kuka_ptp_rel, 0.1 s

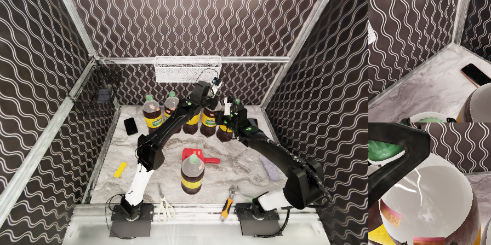R joints 23 84 65 -4 3 22, 435 -131 264, 86 32 -41, 19 -93 -33, 35. L joints -40 129 136 -28 4 2, 494 -118 325, 67 -64 -39, -69 -72 -1, 31. Camera -124 57 884, 62 -1 -78, -1 -100 0

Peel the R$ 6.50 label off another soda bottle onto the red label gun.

R: PTP_REL {A1 -0.08, A2 0.04, A3 0.13, A4 -0.24, A5 -0.29, A6 -0.13}
R: GRIP(33.6)
L: GRIP(26.0)
